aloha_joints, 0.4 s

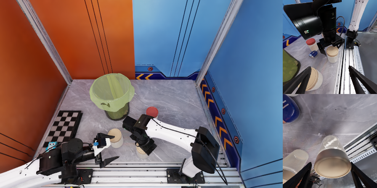R joints 60 90 69 -70 -1 104, 135 -74 116, -2 -1 -100, -71 -71 2, 93. L joints -66 26 26 -20 3 7, 93 66 217, 33 -88 -35, -94 -32 -10, 93. Camera -117 -61 868, 64 -1 -77, 0 -100 0
[-1.159, 0.456, 0.453, -0.346, 0.048, 0.119, 0.99, 1.043, 1.579, 1.211, -1.228, -0.011, 1.808, 0.99]

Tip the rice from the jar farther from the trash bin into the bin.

[-1.159, 0.456, 0.453, -0.346, 0.048, 0.119, 1.00, 1.042, 1.578, 1.458, -1.472, -0.012, 1.803, 1.00]
